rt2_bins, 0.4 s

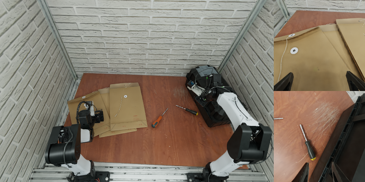R 412 -304 170, 49 6 -87, 63 -71 31, 41. L 374 347 59, 89 7 -46, 7 -100 0, 94. Camera -120 70 889, 63 0 -78, 1 -100 1

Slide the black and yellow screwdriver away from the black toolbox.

0 128 134 107 111 142 150 146 128 128 128 128 128 128 0
